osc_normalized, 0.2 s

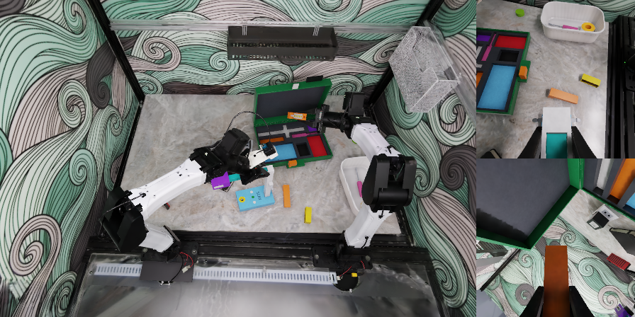R 462 -163 217, 39 86 -34, -74 8 -66, 24. L 231 -22 213, 17 -75 -64, -96 -26 6, 24. Camera -159 45 956, 50 3 -86, 3 -100 -1

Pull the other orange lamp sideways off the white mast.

[0.004, 0.001, -0.002, 0.000, 0.000, 0.000, 0.76, 0.023, 0.012, -0.001, 0.001, -0.006, 0.198, 0.76]
